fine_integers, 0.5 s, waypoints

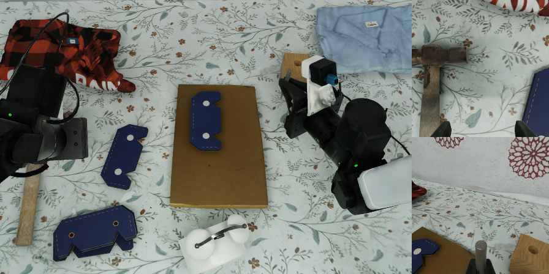R 427 -157 117, 88 47 -13, 47 -88 -1, 7. L 333 244 81, 49 6 -87, 7 -100 -3, 60. Camera 3 -1 696, 48 -1 -88, 0 -100 1
42662,-15714,11657,-20794,-5134,-18288,651,33302,24372,8098,-29912,-993,-7904,5976

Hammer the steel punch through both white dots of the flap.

42663,-15700,11679,-20793,-5111,-18303,0,32232,31925,5751,-29436,-1131,-10140,5174
